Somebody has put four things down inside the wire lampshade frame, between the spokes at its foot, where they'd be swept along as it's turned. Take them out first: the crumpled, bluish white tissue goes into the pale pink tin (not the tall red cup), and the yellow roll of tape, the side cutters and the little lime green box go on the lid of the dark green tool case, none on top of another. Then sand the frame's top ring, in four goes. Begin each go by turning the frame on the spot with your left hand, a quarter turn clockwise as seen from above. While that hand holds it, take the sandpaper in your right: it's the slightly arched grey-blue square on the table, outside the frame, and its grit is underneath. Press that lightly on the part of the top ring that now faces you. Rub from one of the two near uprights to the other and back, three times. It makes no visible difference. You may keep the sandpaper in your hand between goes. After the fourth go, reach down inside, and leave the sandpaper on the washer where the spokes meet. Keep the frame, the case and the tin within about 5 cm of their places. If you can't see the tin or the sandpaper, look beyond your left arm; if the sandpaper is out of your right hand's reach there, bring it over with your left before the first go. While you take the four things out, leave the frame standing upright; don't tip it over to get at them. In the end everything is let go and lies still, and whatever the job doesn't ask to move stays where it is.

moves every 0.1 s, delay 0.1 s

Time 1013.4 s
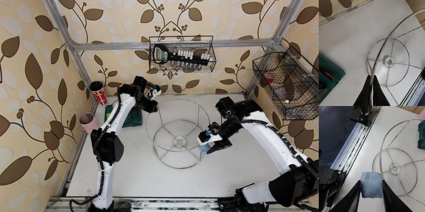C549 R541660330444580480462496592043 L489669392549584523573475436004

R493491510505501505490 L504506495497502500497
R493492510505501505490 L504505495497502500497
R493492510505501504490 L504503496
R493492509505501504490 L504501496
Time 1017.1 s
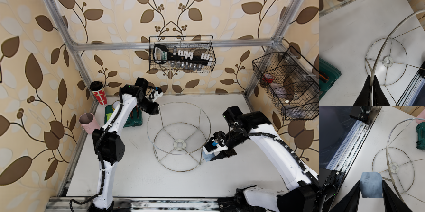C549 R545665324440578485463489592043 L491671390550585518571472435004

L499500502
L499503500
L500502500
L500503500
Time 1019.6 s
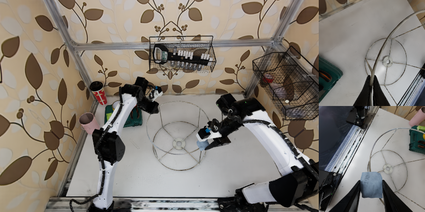C549 R539656333440578486464489593043 L490670390549585519571474435004

R497514504
R498514503
R498513502
R498511502
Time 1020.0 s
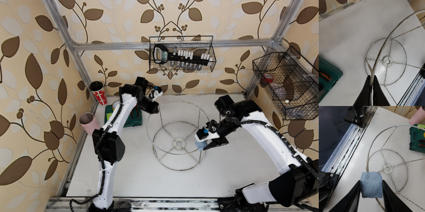C549 R538660334439578486464489593043 L490670390549585519571474435004

R499511501
R499511501
R499509500
R499506500
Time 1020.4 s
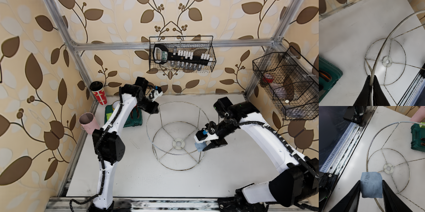C549 R538663334440578485464490593043 L490670390549585519571474435004

R499505501
R499505501
R499505501
R499504501
R499504501
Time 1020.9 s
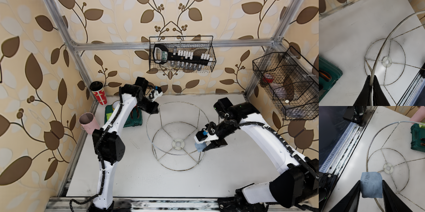C549 R538663334439578486464489593043 L490670390549585519571473435004

R499504501
R499504501
R500504501
R500504501
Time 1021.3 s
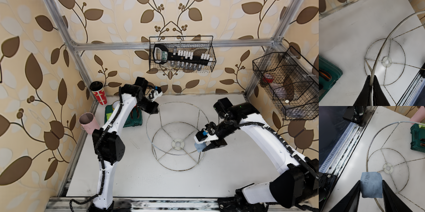C549 R538663334439578486464489593043 L490670390549585519572473435004

R500504500
R500504500
R501504500
R500503500
R500503500
R500503501
R500503501
R501503501
R500503501
R500503500
R501503500
R501503500
R501504500
R493502498495507499490
R485500495491514499490
R474499493491521500490
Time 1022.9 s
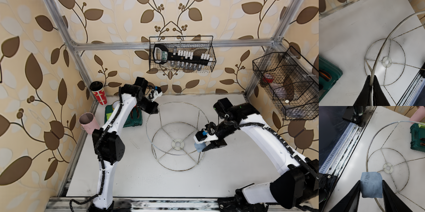C549 R536663333439578486468491594043 L490670390549585518571474434004

R466498493492525501490
R462496495494526504490
R460495500495526507490 L501499501499497499497
R461493505496526509490 L501499500499497499497
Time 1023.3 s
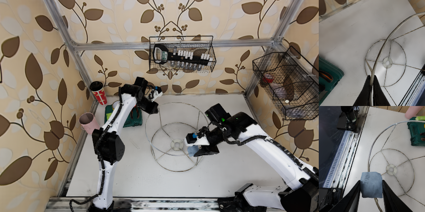C549 R528664328437578493484496599043 L490671390549585519570475433004

R460491508497525510490 L501499499499497499497
R459490512499525511490 L501498499499497499497
R458490515501525512490 L502496498
R458489518502526512490 L502496497
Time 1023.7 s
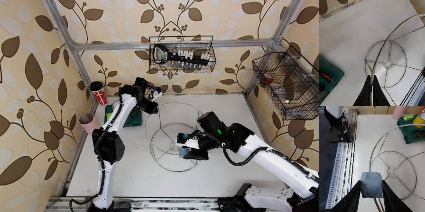C549 R518663327433574505505498600043 L489672391549585520571475434004

R459491520503527511490 L502496495
R461492522503527508490 L502496494
R462495524502526506490 L502496493
R464495526502526505490 L501496492
